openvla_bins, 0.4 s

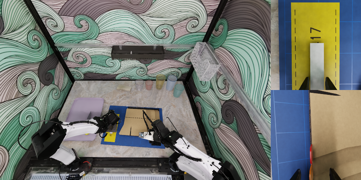R 97 311 817, -38 29 88, 8 -94 34, 41. L -174 272 893, 4 27 96, 100 4 -5, 22. Camera 887, 0 -65 -76

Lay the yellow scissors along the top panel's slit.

157 122 119 122 128 150 110 128 122 122 128 128 128 105
